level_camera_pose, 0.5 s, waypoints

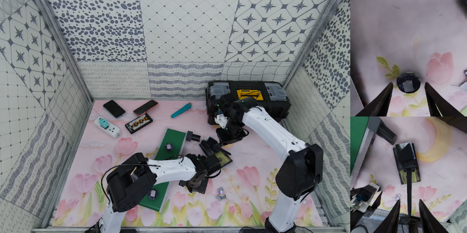R 219 721 449, -3 100 7, 95 0 33, 34. L 82 865 319, 4 99 15, 94 1 -34, 60. Camera 887, 0 77 64, 100 0 0
R555680362497600507595500533034 L520716330504599515594501466060

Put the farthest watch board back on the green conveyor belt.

L521717330504599516594501466058
